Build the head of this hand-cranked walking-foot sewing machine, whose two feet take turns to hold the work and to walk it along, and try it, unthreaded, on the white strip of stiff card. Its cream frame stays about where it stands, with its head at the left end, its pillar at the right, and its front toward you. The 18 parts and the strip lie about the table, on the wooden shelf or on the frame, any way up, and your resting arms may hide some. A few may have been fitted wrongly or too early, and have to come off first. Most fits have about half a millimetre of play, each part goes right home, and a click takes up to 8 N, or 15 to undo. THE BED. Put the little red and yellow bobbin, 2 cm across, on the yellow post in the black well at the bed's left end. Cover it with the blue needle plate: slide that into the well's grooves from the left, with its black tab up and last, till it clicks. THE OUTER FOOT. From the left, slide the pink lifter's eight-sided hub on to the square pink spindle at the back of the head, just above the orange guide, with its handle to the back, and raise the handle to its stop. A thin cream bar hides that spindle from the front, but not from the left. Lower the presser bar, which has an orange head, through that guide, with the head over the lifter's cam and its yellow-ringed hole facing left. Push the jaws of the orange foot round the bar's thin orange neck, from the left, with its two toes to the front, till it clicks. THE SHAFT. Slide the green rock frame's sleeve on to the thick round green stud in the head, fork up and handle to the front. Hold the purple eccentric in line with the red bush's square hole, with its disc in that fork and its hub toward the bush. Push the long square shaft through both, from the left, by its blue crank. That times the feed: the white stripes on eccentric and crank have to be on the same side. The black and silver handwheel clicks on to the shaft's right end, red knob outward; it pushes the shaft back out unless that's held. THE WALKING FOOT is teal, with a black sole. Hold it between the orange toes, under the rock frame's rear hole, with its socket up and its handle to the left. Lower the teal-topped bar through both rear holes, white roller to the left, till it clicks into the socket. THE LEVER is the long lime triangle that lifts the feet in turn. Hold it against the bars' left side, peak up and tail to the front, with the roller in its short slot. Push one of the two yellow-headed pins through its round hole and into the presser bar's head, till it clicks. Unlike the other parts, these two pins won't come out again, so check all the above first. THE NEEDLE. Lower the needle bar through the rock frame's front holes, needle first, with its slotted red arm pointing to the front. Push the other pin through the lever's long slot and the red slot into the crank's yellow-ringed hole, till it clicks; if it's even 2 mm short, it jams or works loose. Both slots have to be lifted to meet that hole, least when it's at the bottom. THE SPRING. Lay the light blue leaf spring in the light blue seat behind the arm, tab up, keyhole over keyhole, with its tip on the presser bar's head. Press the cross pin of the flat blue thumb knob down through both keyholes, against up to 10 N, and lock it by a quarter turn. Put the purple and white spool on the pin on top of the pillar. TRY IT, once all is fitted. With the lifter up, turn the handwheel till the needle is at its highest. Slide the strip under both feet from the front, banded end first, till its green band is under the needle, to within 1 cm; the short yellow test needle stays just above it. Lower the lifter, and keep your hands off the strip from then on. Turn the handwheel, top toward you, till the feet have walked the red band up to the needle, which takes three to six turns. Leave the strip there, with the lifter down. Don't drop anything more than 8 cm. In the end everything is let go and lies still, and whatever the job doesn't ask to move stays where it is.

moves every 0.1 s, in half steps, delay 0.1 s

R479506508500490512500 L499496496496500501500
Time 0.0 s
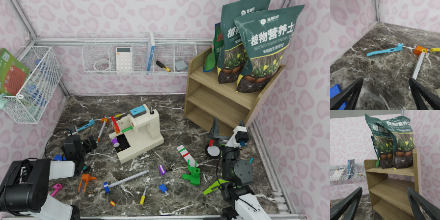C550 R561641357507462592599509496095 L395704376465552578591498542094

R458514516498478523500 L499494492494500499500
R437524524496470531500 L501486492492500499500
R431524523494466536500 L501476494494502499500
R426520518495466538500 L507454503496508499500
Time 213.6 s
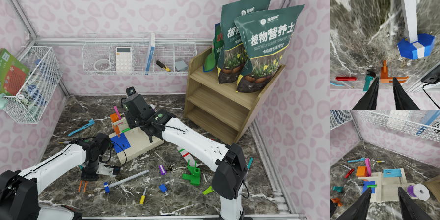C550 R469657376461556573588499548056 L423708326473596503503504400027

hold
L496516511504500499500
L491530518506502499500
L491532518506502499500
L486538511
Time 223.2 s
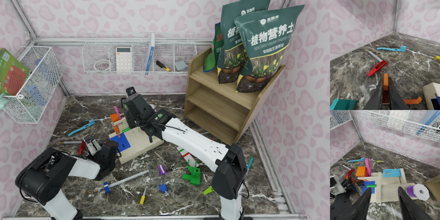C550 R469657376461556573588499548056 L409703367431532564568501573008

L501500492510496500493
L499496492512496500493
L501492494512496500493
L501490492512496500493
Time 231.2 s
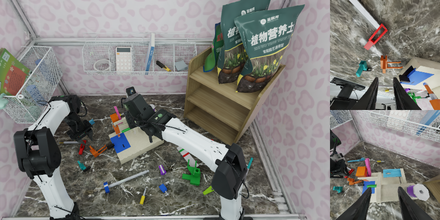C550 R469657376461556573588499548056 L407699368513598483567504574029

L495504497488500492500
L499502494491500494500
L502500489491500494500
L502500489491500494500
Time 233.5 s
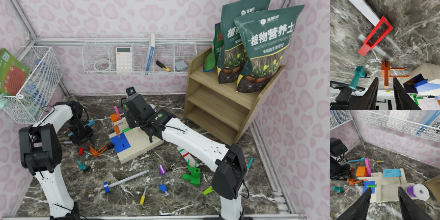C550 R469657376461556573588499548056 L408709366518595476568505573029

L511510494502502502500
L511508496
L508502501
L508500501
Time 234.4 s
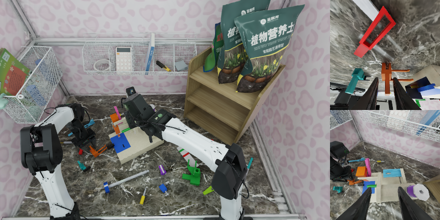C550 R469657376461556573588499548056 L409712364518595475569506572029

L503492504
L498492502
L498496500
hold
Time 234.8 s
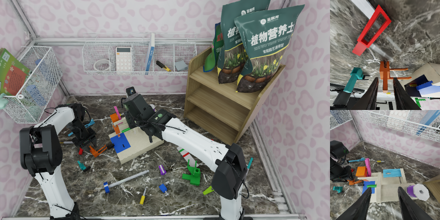C550 R469657376461556573588499548056 L410710365517596477569505572029

hold
hold
L498502498498500500471
L500502498498500500471
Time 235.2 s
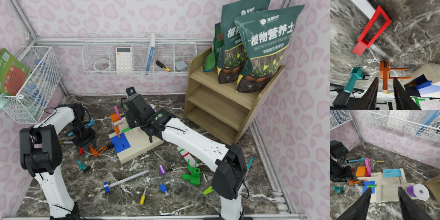C550 R469657376461556573588499548056 L410710365517596478569505573029

L500502500498500500490
L500502500498500500493
L500502500500500500493
L500502500500500500493
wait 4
R493502475507500507500 L501490494496500501493
R489504449515498514500 L500478488494500499493
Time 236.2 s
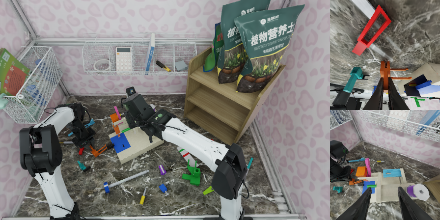C550 R469658377461556573588499548056 L410710365518596478568504573008

R489514427513494516500 L499462492498502500493
R484500415514490520500 L498446502504504501493
R485482430513490524500 L496440511511506502493
R485494440513492524500 L493446516521512502493
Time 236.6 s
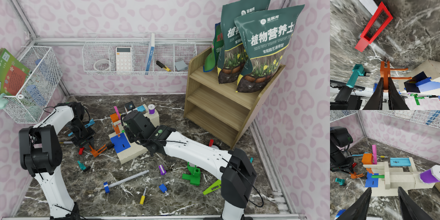C550 R468666367458555572586498552056 L410709364518595476568506573008

R479512443513492524500 L489456516527518505493
R478520449510492521500 L489470516527518505493
R473530454510494521500 L487482519531522504493
R470526461512496522500 L486490521536522506493
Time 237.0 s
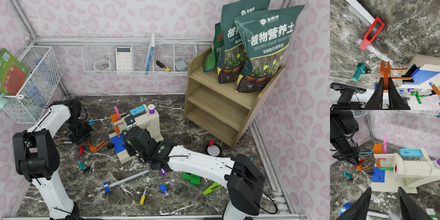C550 R465673356449549571582502557056 L410702366515598486572499569008

R473524464512498522500 L486490523536522506493
R471530463512496520500 L489486527540522505493
R469536463510496521500 L487482531542524505493
R469548463507496517500 L487484527539522503493
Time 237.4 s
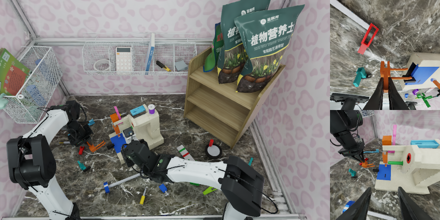C550 R462679350444544571580504560056 L410701366514599496578492563008

R470562459506494511500 L489482528541522503493
R472564456506492509500 L489480530543522500493
R474558456504492509500 L493480530542522498493
R480560457503492506500 L498476531544522496493
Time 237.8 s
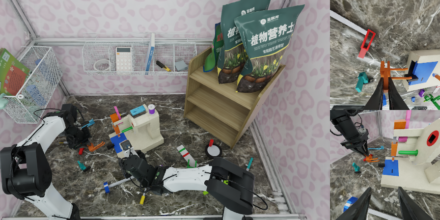C550 R457691343439540569576506564056 L409700366512599510584484552008

R486562456502492500500 L502474532546522494493
R492564459499492496500 L504474532543522492493
R497544472 L506468533549526491493
R499522486 L510466533553528488493
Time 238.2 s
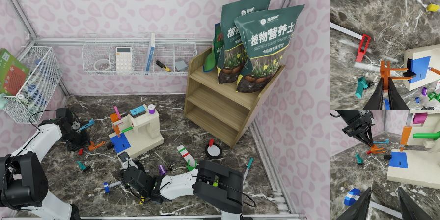C550 R454701336436541565573505568056 L410699366517596523587474542008

R501506494 L514460530554532486493
R503506493 L516454534556536486493
R503506493 L517450536557540488493
R505508493 L520448533555542488493
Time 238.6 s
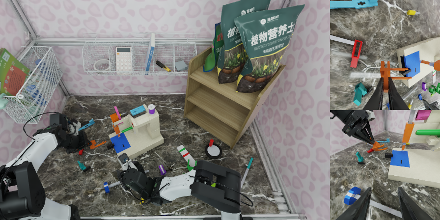C550 R454702336436540565573505569056 L412697366527589537589462527008

R505510493 L520446531553544490493
R503508495 L520444531553546492493
R502504498 L520444531552548495493
L522446529552550496493
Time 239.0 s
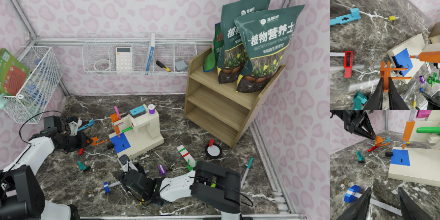C550 R454702335436541565572505569056 L414692367539580546589454504008

L522450529553550498493
L520452531555550498493
L520458531555548500493
L518464531557548500493
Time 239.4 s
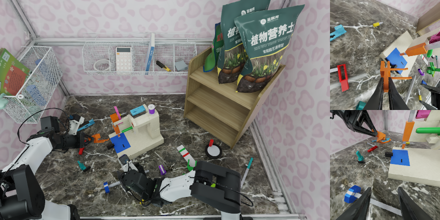C550 R454702335436540565573505569056 L417688367549572549587454481008

L520468529559546499493
L519472525561546499493
L519480517561544499493
L521486512561542499493
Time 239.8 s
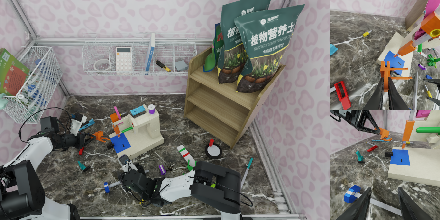C550 R454703335436541565573505569056 L420687369560561552579461453008

L520488509558538497493
L518488507556534496493
L515488505554530496493
L513488504552528496493
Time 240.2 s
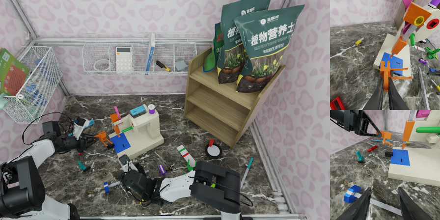C550 R454703335436541565573505569056 L424689367569550552570471435008

L511488502548524495493
L509488502546522496493
L506488501544520494493
L506486501542518494493
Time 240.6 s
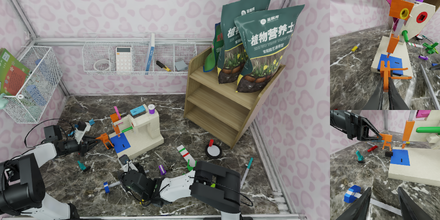C550 R454703335436541565573505569056 L425690366574543552564479426008

L505486503540518495493
L507486503540518497493
L507488507540516497493
L512490508540514497493
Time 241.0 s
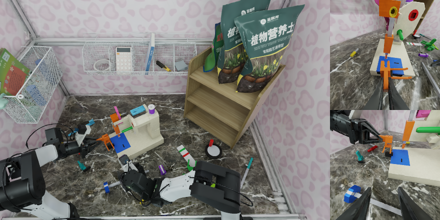C550 R454703335436541565573505569056 L427692365578536552559489420008

L515492516534512496493
L517490523530510497493
L517488525524508496493
L520488519517508495493
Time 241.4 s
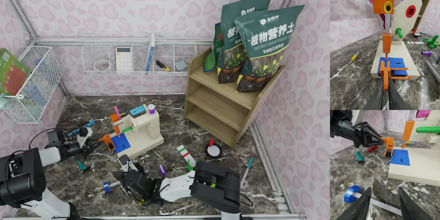C550 R454703335436541565573505569056 L428694366579531553557496418008

L519490513513508494493
L518494509509508494493
L518496507507508495493
L517498505505506495493
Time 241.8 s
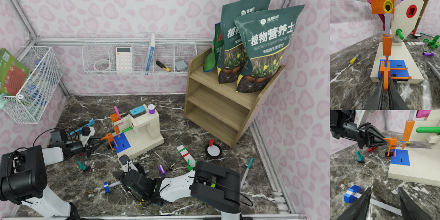C550 R454703335436541565573505569056 L430694368580529553556497417008

L513496504505506495493
L507494503508504497493
L503492504508504497493
L503492504510504498493
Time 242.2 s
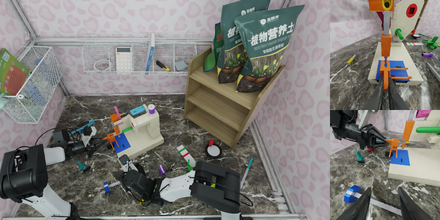C550 R454703335436541565573505569056 L431695368581529552555495417008

L503492504510504498493
L503492504510504498493
L504494501508504499493
L504494499506504497493
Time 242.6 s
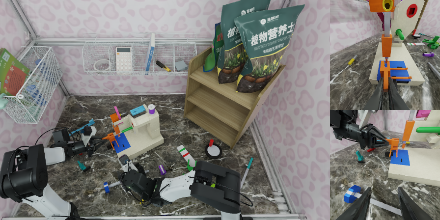C550 R454703335436541565573505569056 L431695368580528552555497417008

L504494497
L504496497
hold
hold
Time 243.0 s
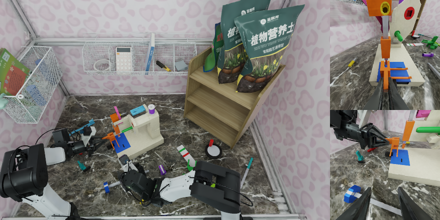C550 R454703335436541565573505569056 L432694368582526552554499416008

hold
hold
L503504506
L508506511500498502493
L510510512
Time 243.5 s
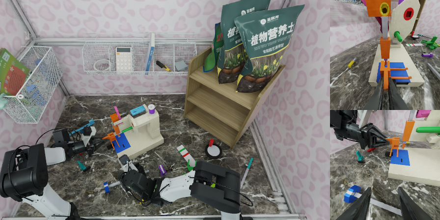C550 R454703335436541565573505569056 L432694368582526551553498415008

L511510514
L503510514
L498512513501496504493
L496516511499496504493
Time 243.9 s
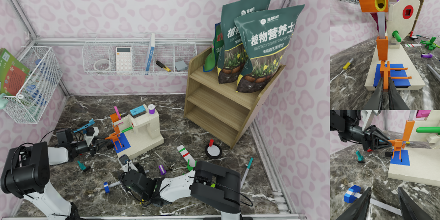C550 R454703335436541565573505569056 L435695369583525550552497414008

L496518509497496505493
L496514509499496504493
L496506509501496506493
L494504509501496506493
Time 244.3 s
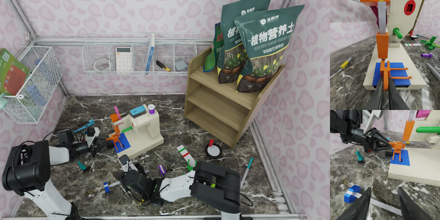C550 R454703335436541565573505569056 L435697369584525549551495414008

L494502509503496506493
L494502509501494506493
L494504509501494506493
L494502509503496504493
L495500507
L497500505
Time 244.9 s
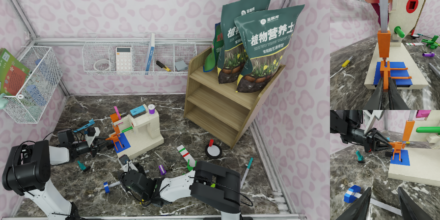C550 R454703335436541565573505569056 L435698369582526550553496415008

hold
hold
hold
hold
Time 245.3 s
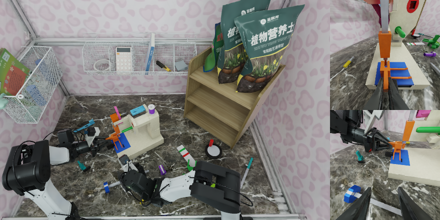C550 R454703335436541565573505569056 L435698370582526551553498415008

hold
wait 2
L505498503
L507496507500498502493
L509498506
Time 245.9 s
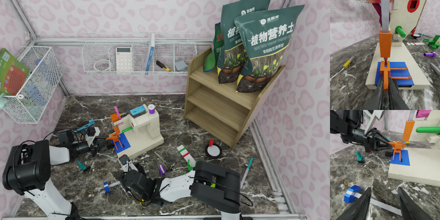C550 R454703335436541565573505569056 L435698370582526551553497415008

L513498506500500500493
L511498502
L506500501
L504500499
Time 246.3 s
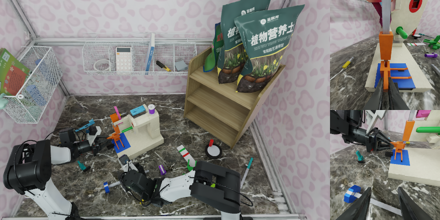C550 R454703335436541565573505569056 L436698371582527551554497416008

hold
hold
hold
hold
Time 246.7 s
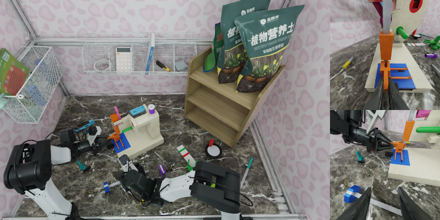C550 R454703335436541565573505569056 L436698371582527551554497416008

hold
hold
hold
L505498503
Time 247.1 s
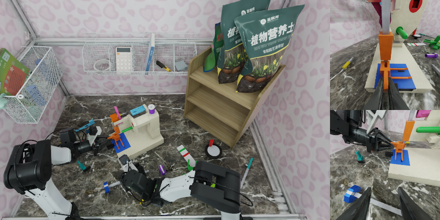C550 R454703335436541565573505569056 L436698371582527551554497416008

L508498509
L512498510
L517496513
L519496513502502500493
L518494511
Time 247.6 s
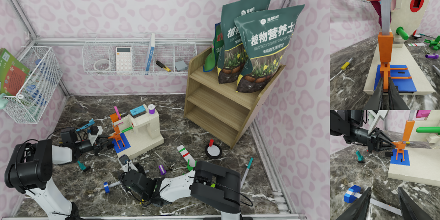C550 R454703335436541565573505569056 L438698372582527551554497416008

L518494507502506498493
L519492505504506499493
L519490503504508497493
L520490500504510497493
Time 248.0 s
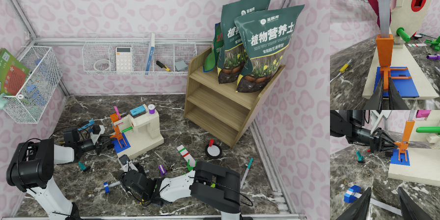C550 R454703335436541565573505569056 L439698372582526551553498415008

L520490500504508497493
L520490500504508497493
L518490501504508497493
L518490501504508499493
L518490501506508499493
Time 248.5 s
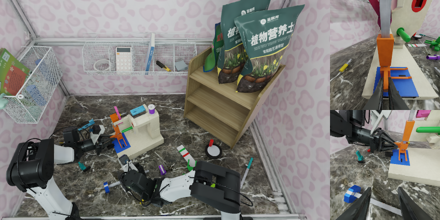C550 R454703335436541565573505569056 L439698372582526551553497416008

L518490501506508499493
L518490501506510499493
L520490500506510499493
L514492499504506499493
L508496501502504500493
L504500499500502500493
L500502500500500500493
L500502500500500500528
L500502500500500500528
L500502500498500500520
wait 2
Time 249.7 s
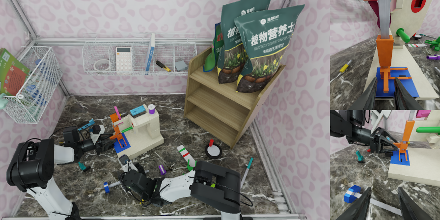C550 R454703335436541565573505569056 L440698372582526551553498415034

hold
hold
hold
hold
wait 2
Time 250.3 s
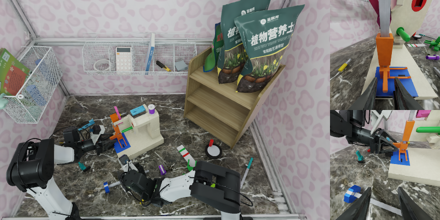C550 R454703335436541565573505569056 L440698372582527551553496415034

hold
hold
R529510503490504490486 L489498486498502498500
R558520506480508477486 L480500467493506497500
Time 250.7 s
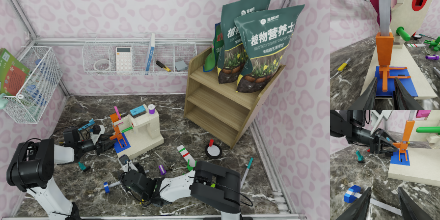C550 R455703335436541565573505569053 L440698372582527550553495415034

R554516506480508479493 L482498469493506497500
R567500510476512482500 L469480463497506494500
R577496512474514480500 L460468459499504492500
R567494510477512484500 L465464464502504491500
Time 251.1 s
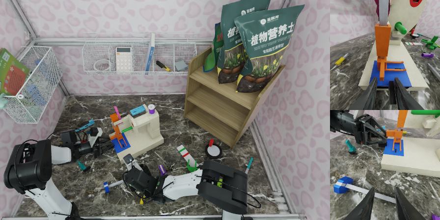C550 R463707335444555563576502565042 L436700368582529548553490416034

R573482511475514484500 L477446474509504492500
R577476510473516485500 L490434479511506492500
R569470512473516489500 L491434485513504492500
R570454514474520493500 L492446491511504494500
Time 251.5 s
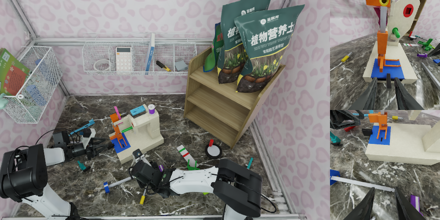C550 R476707336456567559581501559042 L431695365583527549553490416034

R573452509472522491500 L496466491507504495500
R564460506476520492500 L499478492505504495500
R570456503474522493500 L499478494508504497500
R576456502470524491500 L497478496508502497500
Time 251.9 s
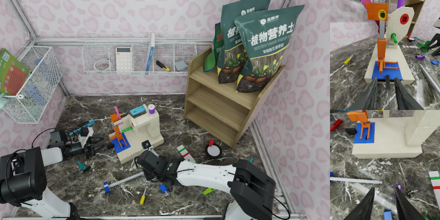C550 R486702338465576555586503550042 L431692364583526549553490416034

R563458501475520495500 L497478496508502497500
R567452500475524496500 L498480498508502497500
R576454492473526495500 L500484498506502497500
R559462491477522496500 L500492500
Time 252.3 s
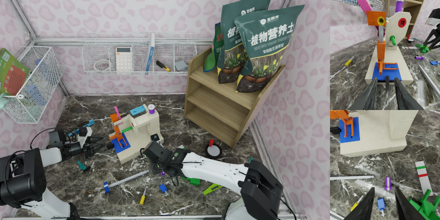C550 R496697338475584549592504540042 L431690364584524549552491415034

R567460490477526498500
R574464482473528497500
R585464478471532497500
R593464477469534498500
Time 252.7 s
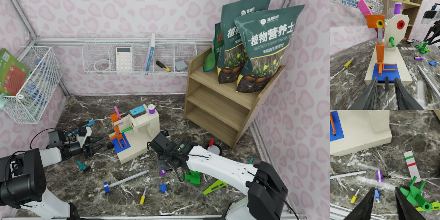C550 R506694337484590541596505526042 L431689364584523549551491415034

R593476465467534496500
R590486457467534496500
R585498454465532496500
R579504455465530498500
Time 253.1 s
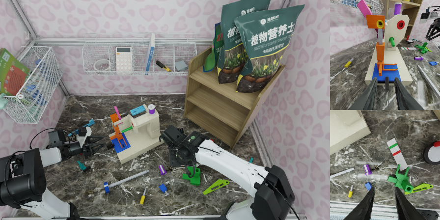C550 R519692334494595529600504508042 L431689364584523549551492415034

R558504463474522501500
R550512462476518500500
R544516465476516500500
R543516470476518502500
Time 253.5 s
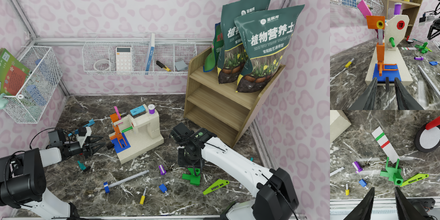C550 R527694331497598518600504496042 L431689364584523549551492415034

R536510475482514501500
R528510477484512501500
R525508479486510501500
R525508483488510500500
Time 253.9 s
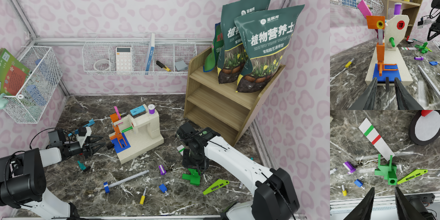C550 R532696329498599511599504488042 L431689364584523549551492415034

R525508483487508498500
R523508483487508498500
R524510485487508498500
R523510483486508499500
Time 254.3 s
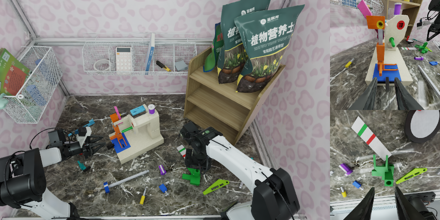C550 R534698329498600509599503484042 L431689364584523549551492415034

R519508482487504498500
R513504483490502500500
R509500484492500499500
R509500484492500499500
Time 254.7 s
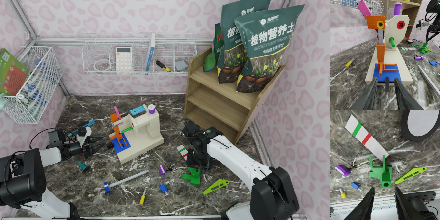C550 R536699329498600507598503481042 L431689364584523549551492415034

R509500484492500499500
R509500484492500499500
R510500486494500499500
R506500489
